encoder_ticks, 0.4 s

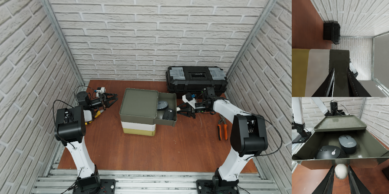R joints 3 104 72 -37 -68 -67, 367 -135 177, 10 93 -35, 99 -11 -3, 29. L joints 14 116 57 57 78 -90, 447 243 185, 42 -91 -1, 3 1 100, 30. Camera -122 59 880, 64 0 -77, 1 -100 1
2081,3234,2864,1626,1274,1287,29,2203,3369,2697,2698,2941,1029,30

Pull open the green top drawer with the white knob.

1970,3290,2962,1294,1257,971,10,2203,3369,2697,2698,2941,1029,30
